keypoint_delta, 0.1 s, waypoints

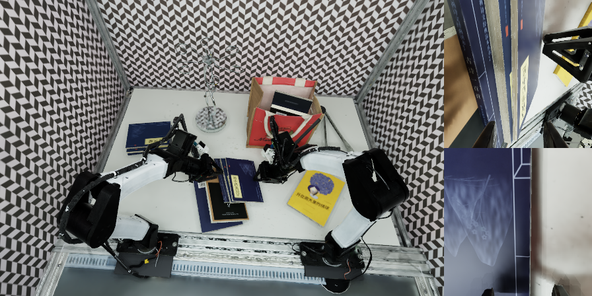R 147 839 415, -50 86 5, 86 50 10, 37. L -17 763 398, 75 66 8, 65 -75 12, 30. Camera 867, 0 83 55, 100 0 0

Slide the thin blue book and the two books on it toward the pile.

R495501503506505498499499498 L509518502506492500502501501
